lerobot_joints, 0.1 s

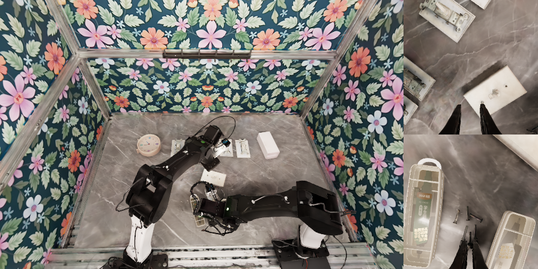R joints 71 103 58 -31 19 52, 166 9 34, 38 11 -92, 28 -96 0, 7. L joints -40 115 92 -44 3 21, 363 3 105, 27 -26 -93, -86 -51 -11, 22. Camera -108 106 923, 61 -8 -79, -11 -99 2
{"right_j1.pos": 71.0, "right_j2.pos": 103.1, "right_j3.pos": 57.9, "right_j4.pos": -30.8, "right_j5.pos": 19.0, "right_j6.pos": 52.1, "right_grip.pos": 7, "left_j1.pos": -40.0, "left_j2.pos": 115.1, "left_j3.pos": 91.9, "left_j4.pos": -44.4, "left_j5.pos": 3.3, "left_j6.pos": 20.5, "left_grip.pos": 24}

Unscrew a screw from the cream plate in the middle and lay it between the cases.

{"right_j1.pos": 71.0, "right_j2.pos": 102.6, "right_j3.pos": 58.5, "right_j4.pos": -32.0, "right_j5.pos": 19.5, "right_j6.pos": 52.1, "right_grip.pos": 17, "left_j1.pos": -41.1, "left_j2.pos": 126.3, "left_j3.pos": 105.6, "left_j4.pos": -63.9, "left_j5.pos": 2.1, "left_j6.pos": 26.9, "left_grip.pos": 24}
